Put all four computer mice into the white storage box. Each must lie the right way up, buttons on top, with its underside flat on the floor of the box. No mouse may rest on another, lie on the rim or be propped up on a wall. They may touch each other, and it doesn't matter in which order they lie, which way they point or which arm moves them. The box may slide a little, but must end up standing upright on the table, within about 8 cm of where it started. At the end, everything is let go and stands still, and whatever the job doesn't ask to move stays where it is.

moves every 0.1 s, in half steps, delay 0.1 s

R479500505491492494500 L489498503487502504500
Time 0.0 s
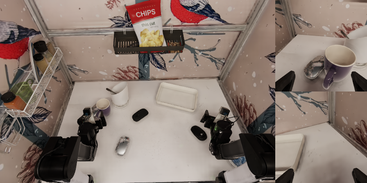C550 R608689370531521593594507467087 L437686371488519597599497513087

R459502508483482492500 L477494506476506510500
R421498515470464482500 L466486512462512516500
R393492524461450474500 L458482518452518521500
R372498529454438467500 L461504515438526521500
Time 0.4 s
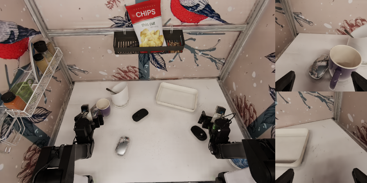C550 R599688371520528594598500479087 L431681373488528595599505511087

R367514522447432463500 L468528508428532520500
R370530513444430460500 L473546507421540515500
R370530508447426460500 L476548510420548514500
R369526506453422460500 L482560516420554508500
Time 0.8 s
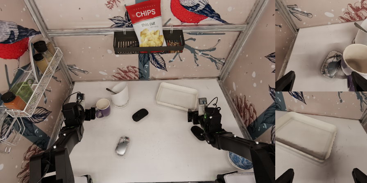C550 R578686377495547588597482514087 L423680379495555583598517495087

R369528503454418461500 L490566516422558503500
R368526501460414464500 L506572508428562497500
R367522499464412468500 L517574500433564491500
R367518496468408472500 L525572488443562484500
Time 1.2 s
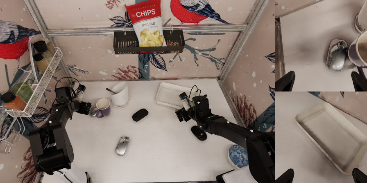C550 R559688381473565571580474554087 L419689387511580559593513465087

R368516495471406475500 L529566484450560480500
R368512492474404478500 L531552480460550478500
R368510489477402481500 L528538480470542479500
R380512484479400485500 L525518477480528483500
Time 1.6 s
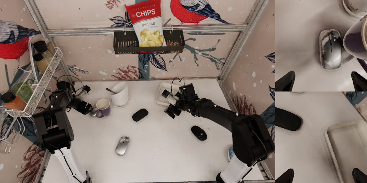C550 R539689386455576547546474585087 L421699389529589536581498442087

R392514476480400489500 L518504479488516486500
R396528472479402493500 L512496481494508489500
R391538469479402496500 L508494489496504490500
R393552463479406499500 L504492493497502492500
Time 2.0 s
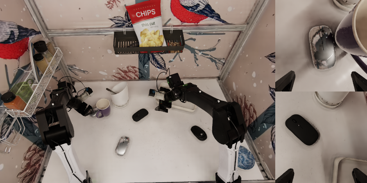C550 R522691390443580521503477597087 L422700387533589530577493437087

R405562458479412502500 L504492496497502492500
R436554449479430502500 L503494497498500493500
R460540450480446503500 L503500497
R484518448482464502500 L504504496
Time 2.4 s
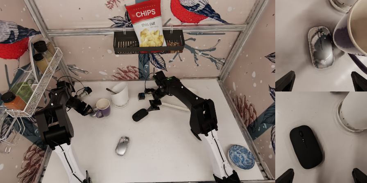C550 R509700391440580497469481593087 L423699386536588530577491436087

R491502455486478503500 L503504497
R497498458486486503500
R495500465487490502500
R494498469489492503500
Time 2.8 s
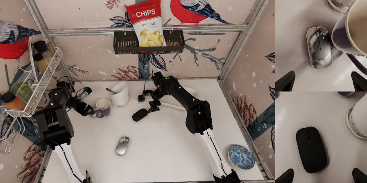C550 R508701389441580491463482591087 L423699386537588529576490436087

R492498470489494503500
R491498478492494503500
R494500483493496502500
R497500492
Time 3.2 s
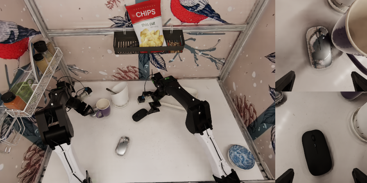C550 R508700386440579486460485591087 L423699386537588529576490436087

hold
R500504503
R501508504
R501506504
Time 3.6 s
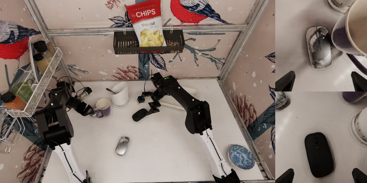C550 R507700385440578485460486590087 L423699386537588529576490436087

R501504504
hold
hold
R501498501
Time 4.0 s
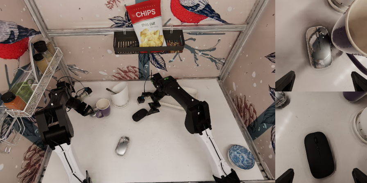C550 R507701385440579485460487591087 L423699386537588529576490436087

R501498501
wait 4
R483522492496502496500 L502518507
R466544484489504492500 L503536511
R461568479484504488500 L507556515500498500500
R463590481483504486500 L512564517
R483578483486504486500 L512560520
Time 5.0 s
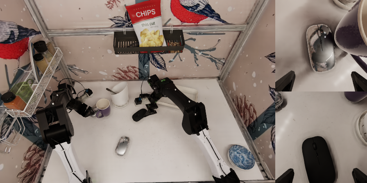C550 R501707384441579482459491591087 L423706386537588529577488437087

R498554490491506489500 L513552524
R506530500496504493500 L512538522504498504495
R503524503 L509530517503498503495
R500518506503502497492 L504524513503498503494
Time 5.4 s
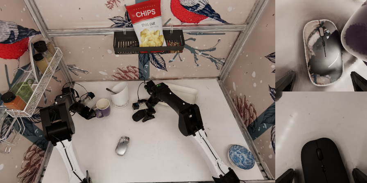C550 R501715382444580478460497592087 L424714388537588529577488438083

R501526504501502499492 L502524510
R503534503500502497491 L503526506500500503493
R503532503501502496495 L503528503499500501494
R504516504503502494500 L504516499
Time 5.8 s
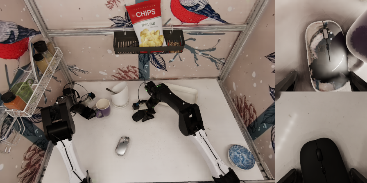C550 R501716381443579477461498592076 L424715390536588532578491438075

R504498504504502493500 L507500496
R506500506504500493474 L507502493494500500475
R506500506506500491474 L507502493494500500475
R503500506504500493486 L506502494494500500486
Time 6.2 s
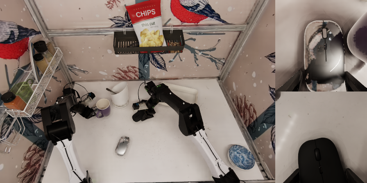C550 R501715382443579479461497592058 L424715390536588532578491438056

R503502500503500494492 L506502494496500501493
R501502499501500496492 L506502494496500501493
R501504499500500497492 L507502496496500501493
R500476497503500500490 L493488496496500501476
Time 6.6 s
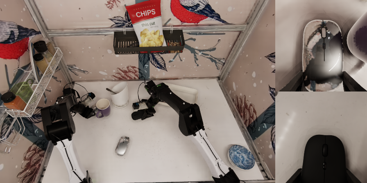C550 R502715383444581480461496592058 L424715390536588532578491438056

R499448496507500504490 L480476495
R504396504514500511490 L474448492
R509342514523500519490 L472426492
R539332557527516518490 L470380482504502501490
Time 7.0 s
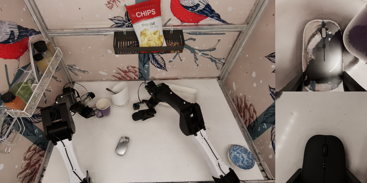C550 R502711382444581481461495592058 L424713388536589527578487439056

R576350585524534512490 L470336471509502503490
R613400610517548505490 L501308459513508504490
R635440625513556501490 L536300451514512503490
R635462628514556500490 L594350443511526500490
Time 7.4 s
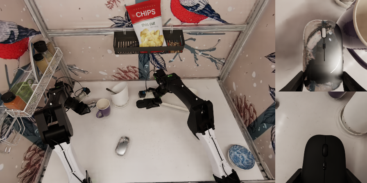C550 R516694395439579499479485597058 L421692383535589527578488438056

R626462625518556501490 L635404444507536498490
R619462627520558503490 L670454448504542499490
R618464628523560502490 L675478452503540497490
R607484620523554502490 L666482466507536498490
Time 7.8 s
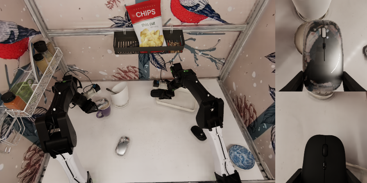C550 R537694413444580519507482598058 L447683373541590517563486423056

R597502616523548502490 L655478483513530498490
R572516592517536503490 L656480500516530498490
R555530573510528501490 L657486507517532497490
R530522549507518501490 L659492517515532496490
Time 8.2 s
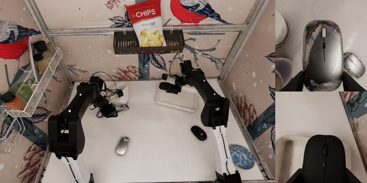C550 R550697425449579534526476594058 L474684368543590507545485412056

R515500537510512501490 L660502530513530496490
R505482527511508503490 L662510540513530496490
R503476525511506503490 L662512540511528494490
R503478523511504503490 L663512536513532493490
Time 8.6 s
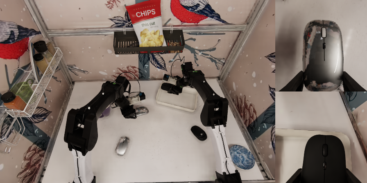C550 R551700427451580535529477593058 L501688369544590499526486404056

R503478523511504503490 L662512534511536491490
R503480520510504501490 L645526529508532494490
R503482514507502501490 L626538522506526494490
R504486510 L586538511501520496490
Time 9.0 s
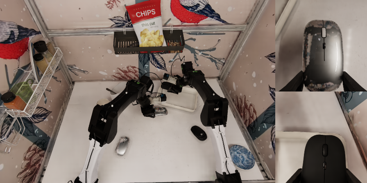C550 R551699429451578538531475592058 L526695373545589494509489401056

R503488506 L560528510503516494490
L530506509504510496490
R500506497 L516488510507506493490
R500506497 L509480511507504493490
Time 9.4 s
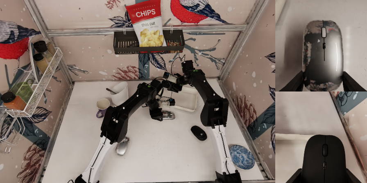C550 R551697430451577540531472591058 L533701372543590489503487401056

R500506497 L506480514507504493490
R500506497 L506478514507504493490
R500508497 L507478515508504491490
R500508497 L509484511506502491490
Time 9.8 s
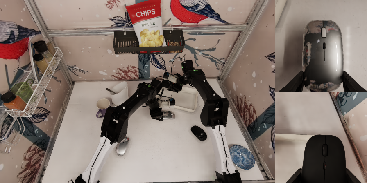C550 R551696430451577540531472591058 L534700373543590490502488401056

R499508496 L506492508503502494490
R499510496 L504492507503500494490
R500508497 L504492507
R500506497 L501496504
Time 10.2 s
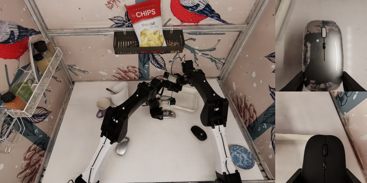C550 R551697430451578540531473591058 L534699374544589491501490401056

L500496503
hold
hold
hold
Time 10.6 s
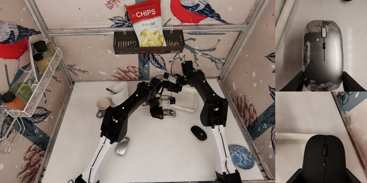C550 R551698429451578539531473591058 L534699374546589492501490400056

L499500496
L499498496
L500496497
L500492500
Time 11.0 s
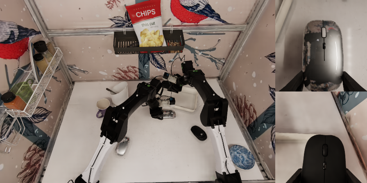C550 R551698429451578539531473591058 L534700374545589491501489401056

L500492500
L500492500
L500492500
L500492500
L500492500
L500492500
L500494500
L500496500
hold
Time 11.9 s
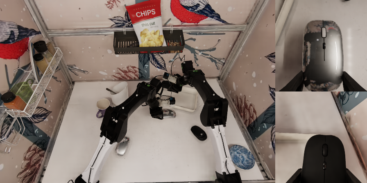C550 R551698429451578539531473591058 L534699374546589491501490401056

hold
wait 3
R506516506504496499490 L497522500
R513534510504492496490 L494540500500502500490
R513550513504492496490 L494556500
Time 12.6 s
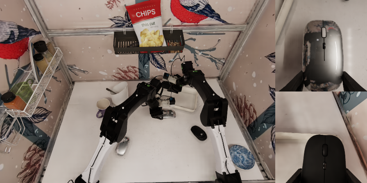C550 R551700429451579538529474592058 L533702373545589490501489401056

R516556521504494496490 L499560507
R513570521 L502552513506504497490
R509578520 L504546515507504496490
R504562515 L504540515507502496490
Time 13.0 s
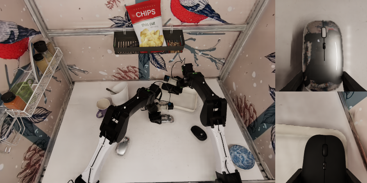C550 R553708431451579537527473592058 L533710372544589490501488401056

R502542516 L503544511
R502526516 L500544508
R502526516 L502544510
R503536508 L500538506500502500514
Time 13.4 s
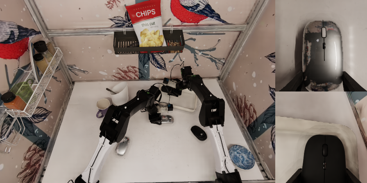C550 R553710432451578538527471592058 L533714373546589492500490400056

R503546506 L499534504497502500510
R504546501497498500514 L487508504497502500509
R504538501497500500509 L473484505
R517510491497500500506 L452440509
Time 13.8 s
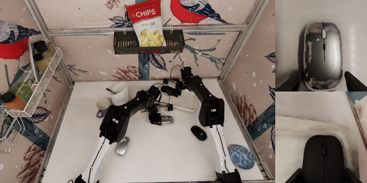C550 R553712433451578539526470592068 L533714374547588492500491400066

R531486477 L436394508
R555436458 L425354511500496500500
R574390444 L417338506500494500500
R581366422497506497500 L399354495496484501516
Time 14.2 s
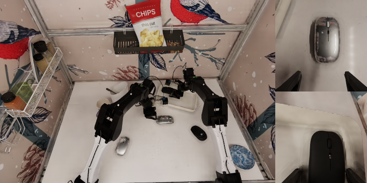C550 R559710427451579536527474593067 L523695378548588496503493400066

R579360401497512497500 L387380488492474503516
R566408366487524499508 L368410484487468504514
R556458348480534497508 L360428484486462506505
R550496339473544496511 L350458488486460506500
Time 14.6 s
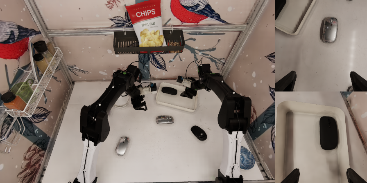C550 R571691407454581537535478591074 L504673379549587505519495402086

R553506348473552493507 L344480491486460506500
R559500356476556493509 L340510493487460504500
R564494359477558492505 L342528497489460503500
R567500359476562490500 L359542499492464503500
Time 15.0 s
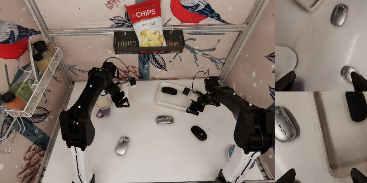C550 R577692379463587533554492583085 L477670378546588512541490409086

R564512353472566492500 L377542509499470501500
R557538360470558493500 L413536513501480501500
R553560370470552493500 L438528512501486501500
R544562406476540493500 L470518510
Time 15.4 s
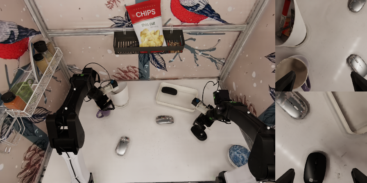C550 R585695357473591531574499567085 L459675378543589517556489418086

R534554433480532492500 L489512506
R524526473491522492500 L497508503
R518510493498514493500 L497506503
R517500503500510494500 L499508501
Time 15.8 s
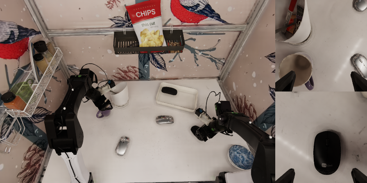C550 R587702348477594526581503558085 L458676379543588519557490418086

R514500503500508494500 L499508501
R513502498497506494500 L499508501
R513502498497506494500 L499506501
R510500498499504496500 L499506501
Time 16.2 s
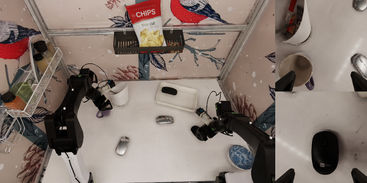C550 R588702349479594527582502557085 L458676379543588519556490418086

R507500498 L499506501
R504500499 L499506501
L499506501
L499506501
